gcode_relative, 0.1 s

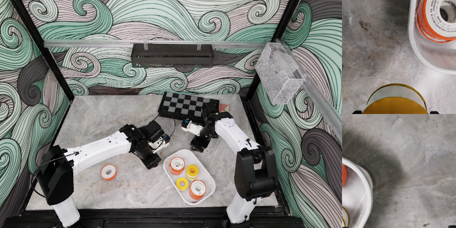R 345 -191 115, 18 30 -94, 87 -49 1, 80. L 252 17 113, 13 -18 -98, -79 -61 1, 57. Camera -131 -65 888, 64 0 -77, 0 -100 1

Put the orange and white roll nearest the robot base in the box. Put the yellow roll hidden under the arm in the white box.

T1 G91 G1 X5.5 Y-6.4 Z-0.1 A-0.1 B0.2 C0.2 S80.4
T2 G91 G1 X-6.4 Y-12.3 Z0.0 A-0.1 B0.0 C-1.6 S45.3
